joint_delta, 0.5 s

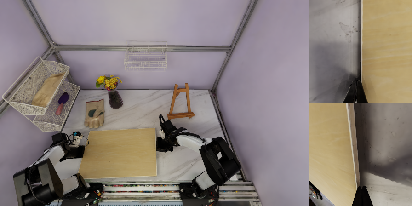R joints 30 88 44 -29 -24 36, 215 -92 42, 0 48 -88, -3 -88 -48, 0. L joints 29 72 26 -29 14 25, 209 370 14, 35 -10 -93, 0 -99 10, 0. Camera -120 -61 902, 63 -1 -78, -1 -100 1

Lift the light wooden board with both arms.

R465432495526338479500 L493504493455547500500
